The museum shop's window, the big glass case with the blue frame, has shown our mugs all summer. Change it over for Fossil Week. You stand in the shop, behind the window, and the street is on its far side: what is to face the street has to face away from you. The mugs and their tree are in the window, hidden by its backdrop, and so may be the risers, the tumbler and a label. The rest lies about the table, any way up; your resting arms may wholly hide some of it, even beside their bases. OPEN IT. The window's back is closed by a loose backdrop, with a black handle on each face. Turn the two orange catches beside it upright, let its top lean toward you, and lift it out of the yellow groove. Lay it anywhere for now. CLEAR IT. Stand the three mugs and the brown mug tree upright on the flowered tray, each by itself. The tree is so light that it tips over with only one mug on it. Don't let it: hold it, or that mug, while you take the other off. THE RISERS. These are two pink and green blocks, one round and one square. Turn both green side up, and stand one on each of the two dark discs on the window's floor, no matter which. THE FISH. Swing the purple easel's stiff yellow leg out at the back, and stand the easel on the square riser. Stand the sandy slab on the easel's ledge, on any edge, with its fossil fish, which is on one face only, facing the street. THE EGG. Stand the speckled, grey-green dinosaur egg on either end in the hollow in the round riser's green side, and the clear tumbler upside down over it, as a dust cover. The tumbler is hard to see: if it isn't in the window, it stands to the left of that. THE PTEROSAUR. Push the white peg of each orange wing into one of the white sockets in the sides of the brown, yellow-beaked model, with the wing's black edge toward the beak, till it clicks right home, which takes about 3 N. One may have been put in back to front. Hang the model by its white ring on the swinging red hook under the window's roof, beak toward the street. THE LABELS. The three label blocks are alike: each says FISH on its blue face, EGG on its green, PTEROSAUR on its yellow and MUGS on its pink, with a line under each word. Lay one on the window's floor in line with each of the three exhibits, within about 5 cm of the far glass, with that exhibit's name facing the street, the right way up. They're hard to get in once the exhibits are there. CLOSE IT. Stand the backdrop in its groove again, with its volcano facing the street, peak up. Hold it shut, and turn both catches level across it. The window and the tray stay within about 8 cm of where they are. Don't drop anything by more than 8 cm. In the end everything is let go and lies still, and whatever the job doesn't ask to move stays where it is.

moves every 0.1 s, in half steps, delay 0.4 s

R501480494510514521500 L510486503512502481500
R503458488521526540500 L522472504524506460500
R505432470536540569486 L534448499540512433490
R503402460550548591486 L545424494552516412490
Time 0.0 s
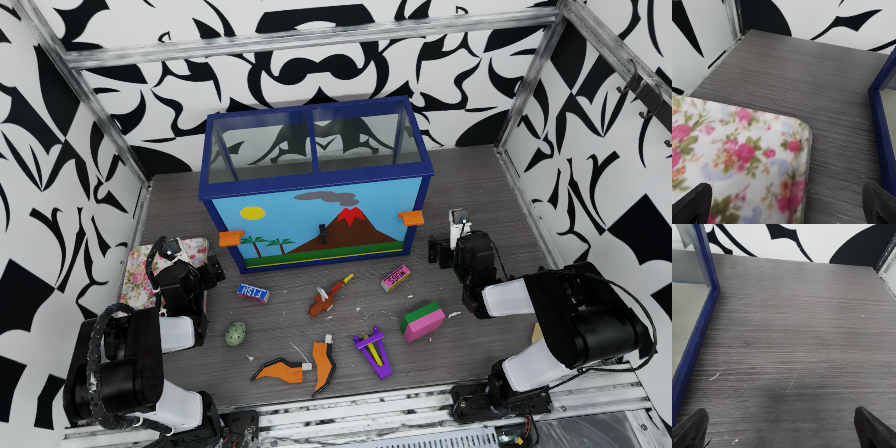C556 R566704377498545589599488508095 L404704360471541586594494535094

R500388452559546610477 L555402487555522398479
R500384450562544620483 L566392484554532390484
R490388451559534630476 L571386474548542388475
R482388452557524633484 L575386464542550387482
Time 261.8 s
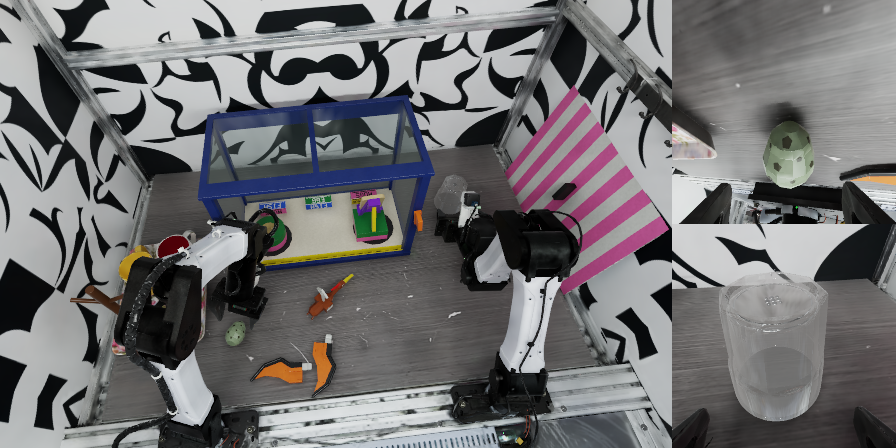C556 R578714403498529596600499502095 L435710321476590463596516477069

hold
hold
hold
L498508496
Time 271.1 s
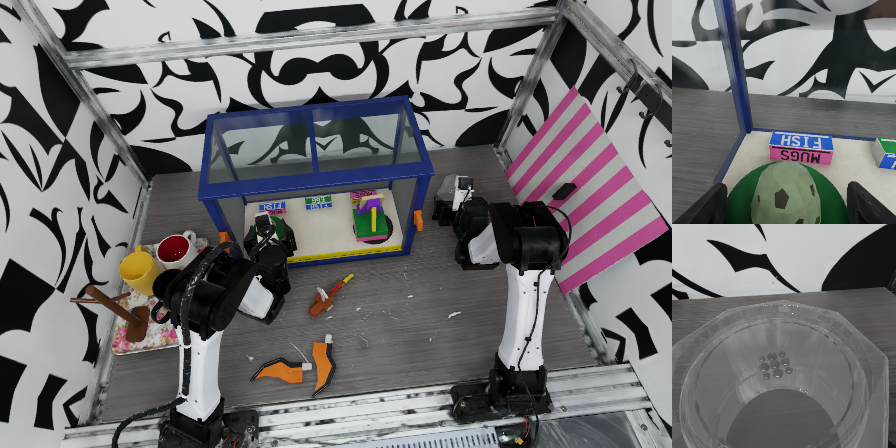C556 R576714416497531595600500503081 L449704384476513596597500524075

R488434407512502501490 L491500461450518542500
R488422409518502502490 L489516443435530555500
R490418409520502502490 L489526417422542562500
R490422407520502502490 L489536397414550563500
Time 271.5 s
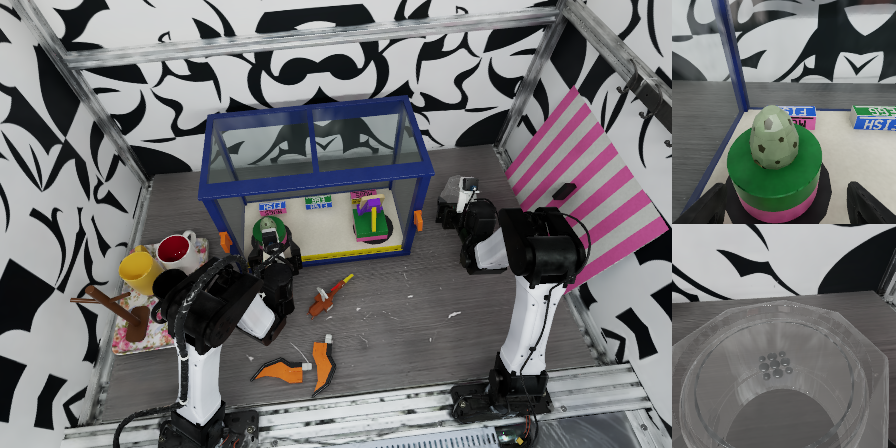C556 R576710405497534594600500503081 L454702373481517597598505519075

R496426409518504502490 L486538382413556557500
R500430412518506504490 L485534374413558551500
R478452412510500503490 L483520370416558537500
R454484410500490504490 L482504366420558525500
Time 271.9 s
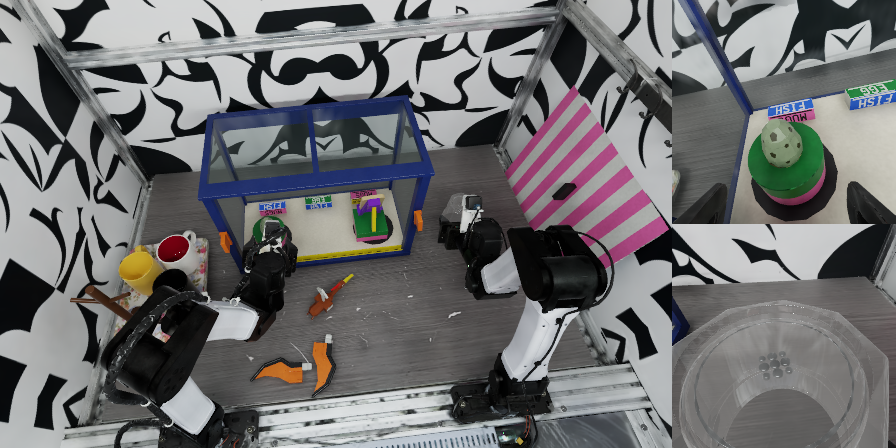C556 R574705388497535594600499504081 L453694367489535593596529500075

R408522406486472503490 L473490351421552511500
R380548405476460500490 L468482337420548501500
R357540409476450498490 L455466323423532487500
R351524417482446498490 L444452314424520477500
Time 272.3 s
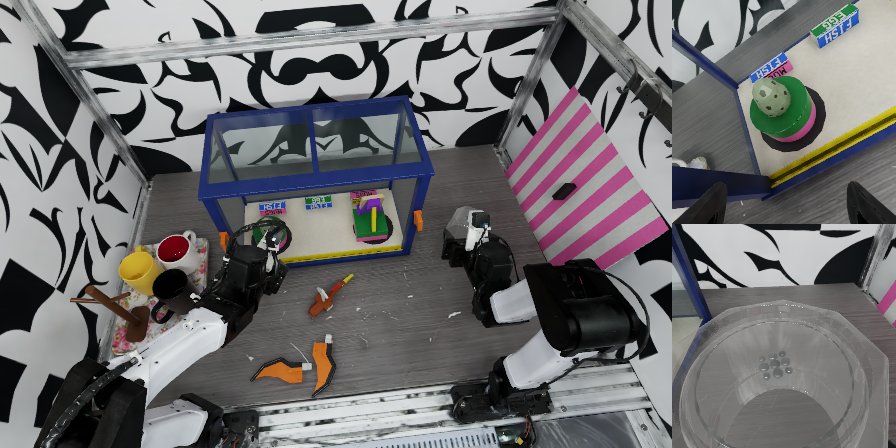C556 R570699373494532595600498506081 L449690353503562579585540466075

R347488433494450503490 L445446327436502470500
R344464446501452506490 L456446342445494467500
R341428480513460513490 L479462374460492470500
R341402506521470518490 L492470405472492477500
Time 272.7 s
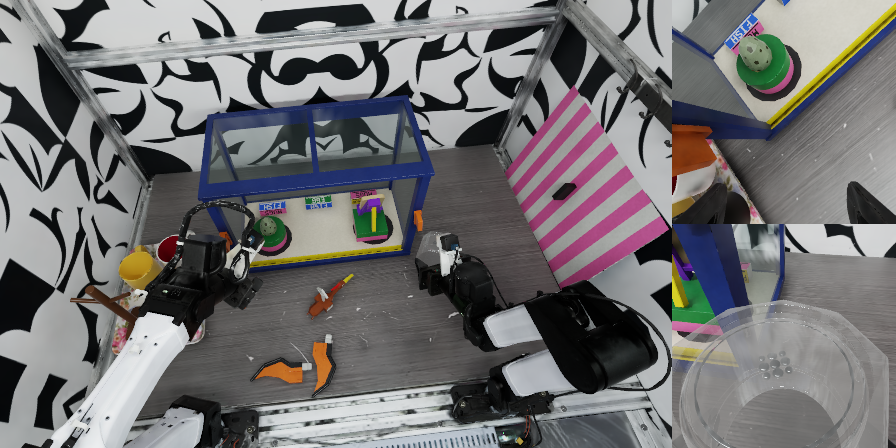C556 R546706358469544584594499535081 L439679337513580558581525447075

R349396527521482518490 L512488431481500482500
R355400534519488516490 L518496449487504487500
R355410530515494515490 L519502464489504491500
R352420519513496513490 L517502469493504493500
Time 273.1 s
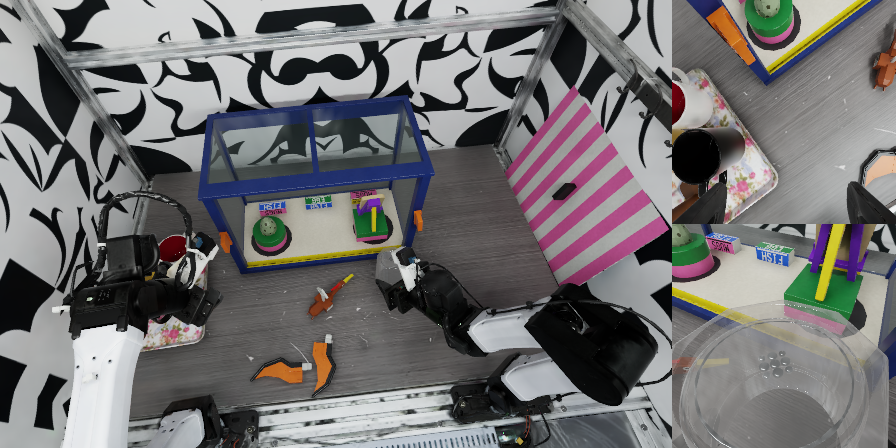C556 R519701351445542572580500560081 L428669322517587547588508454075

R350440511509496509490 L514500473493504493500
R355454509507496509490 L514500475495504494500
R388472540505500506490 L512498479494502495500
R420484567503504506490 L507498487
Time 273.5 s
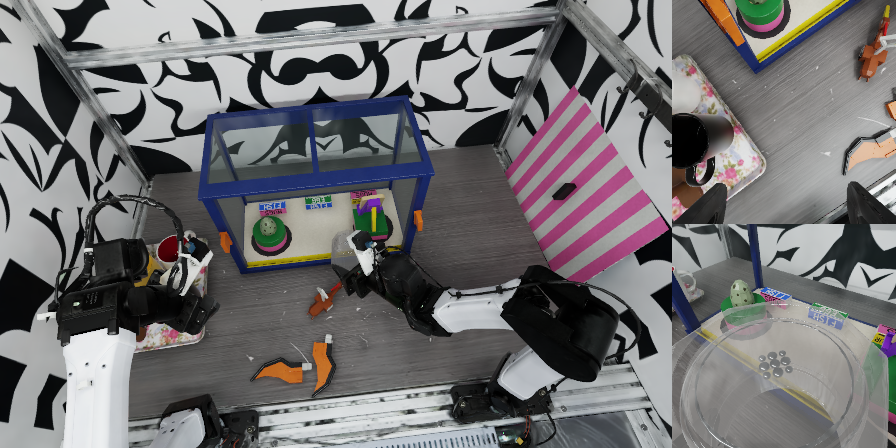C556 R493688355436533570573499568081 L429668319520588544588504453075

R450486570503506506490 L505498494
R465482561503506506490
R474476542503504506490
R475470528503500508490
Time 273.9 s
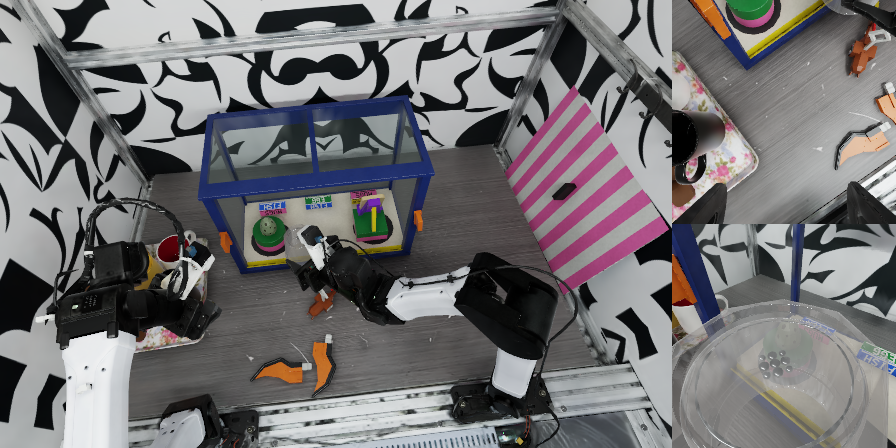C556 R470686358432530567570498571081 L430668316522588542587501452075

R471472530503500508490
R466474539503500506490
R460478547503500506490
R457478551
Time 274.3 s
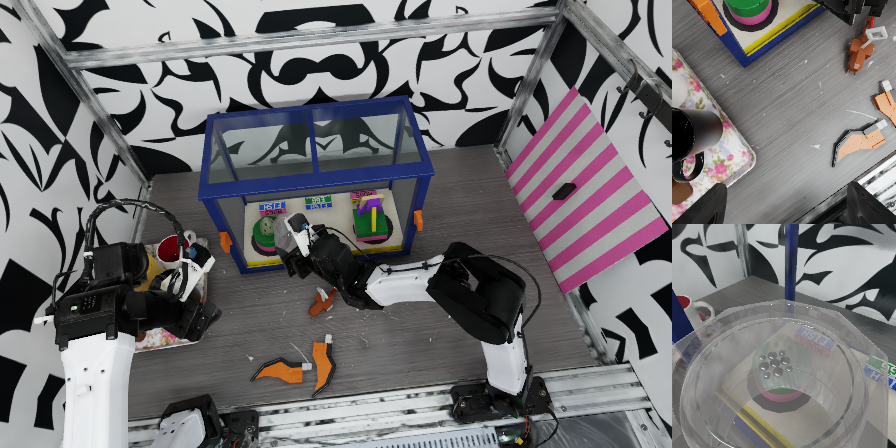C556 R465688366434531569572498569081 L430668316523588541587500451075

R457478551
R455476550
R460474545
R466472539504498504490
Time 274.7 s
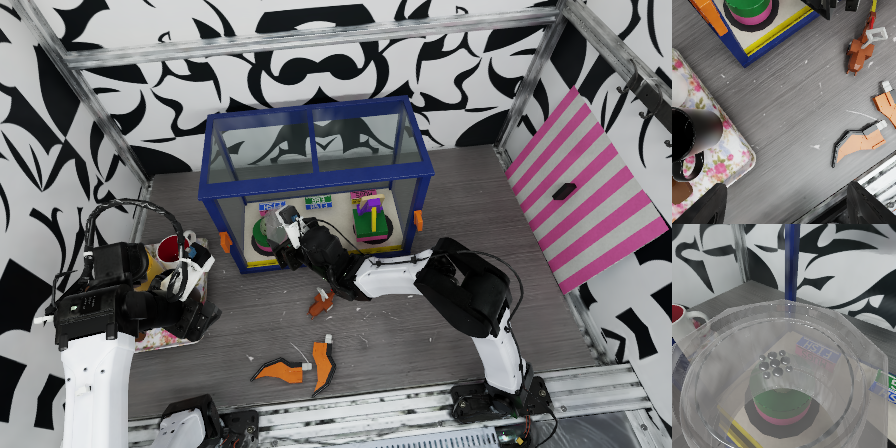C556 R459688373435530569572499569081 L430668316523588541588500452075

R475474528
R482476523
R489478515
R493476509504500504490
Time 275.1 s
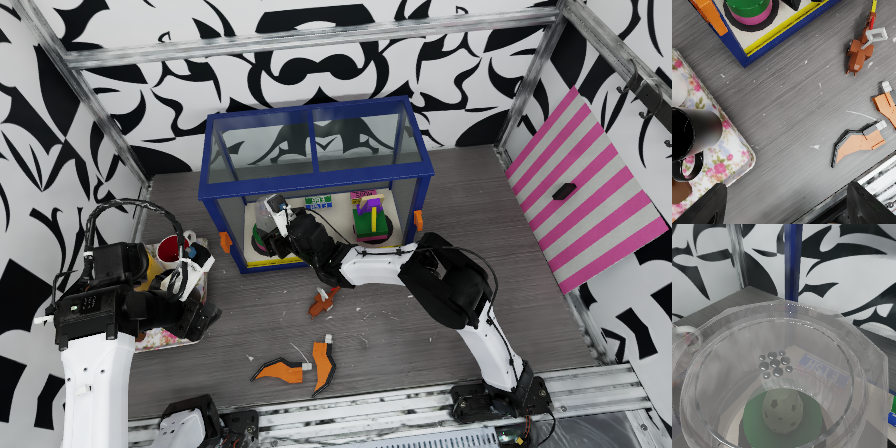C556 R453688380434530569573499569081 L431668316523588541588500452075

R497474508503500506490
R497470508505500506490
R497468508505500506490
R497468508505500506490
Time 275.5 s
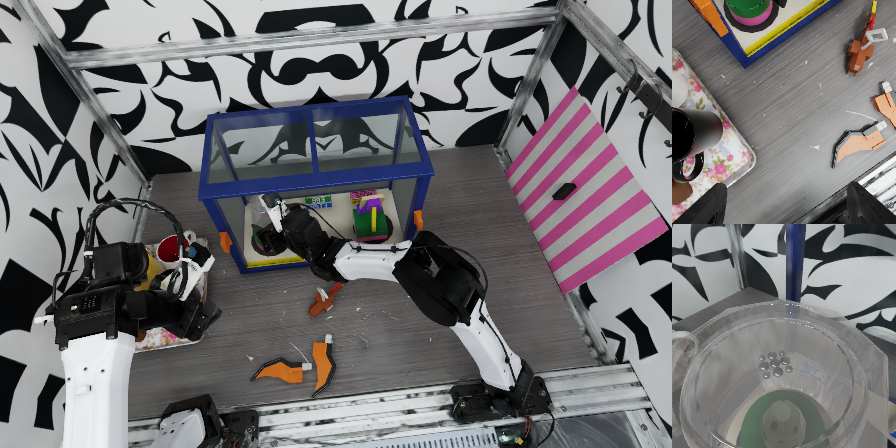C556 R451689382434531569572499569081 L430668316523588541588500452075

R497470508505500506490
R497476506503500506490
R498480502503500506490
R498484500
R498486500
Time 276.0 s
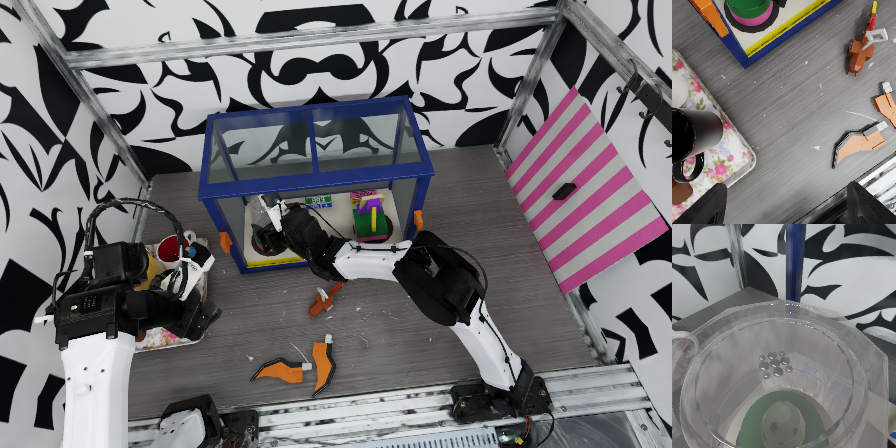C556 R451687382434530569572499569081 L430668316523588541588500452075

R498488500
R500492498
R500494498
R500494498
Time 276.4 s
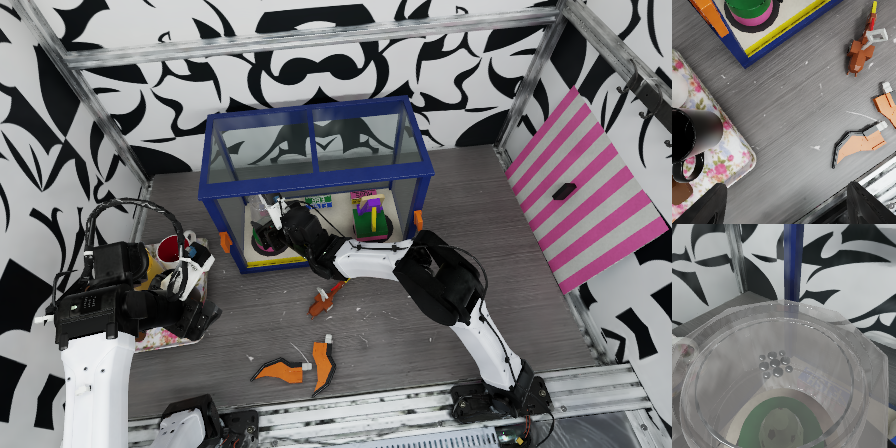C556 R450686383434528570572499569081 L430668316523588541588500452075

hold
hold
hold
hold
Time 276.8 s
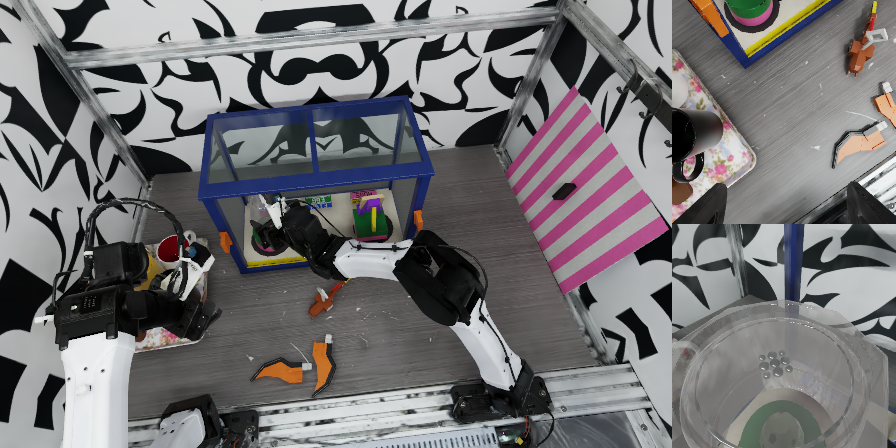C556 R450685383434527570572499569081 L430668316523588541588500452075

hold
R498498504
R493500507
R487506515
R480514520
R482540519
R489574513495500492490
R495596508493500489490
R499594506495500492490
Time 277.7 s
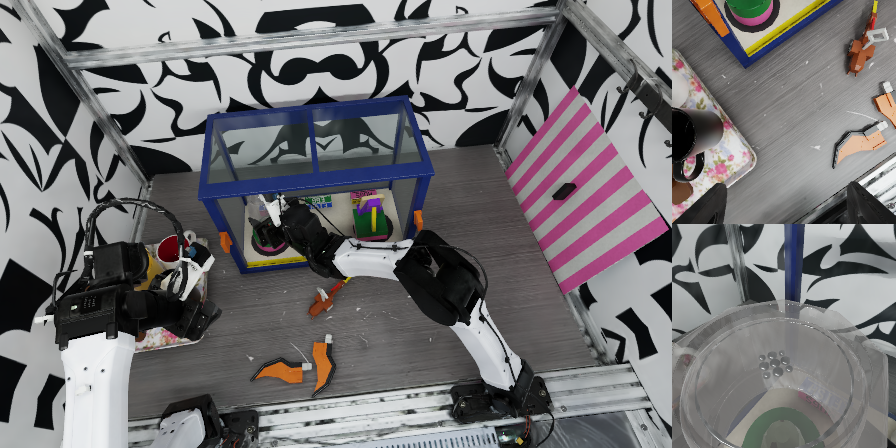C556 R449681384433523570572500569081 L430668316522588541588500452075

R499582506497500494490
R502576504
R502576504
R504580502496500496490
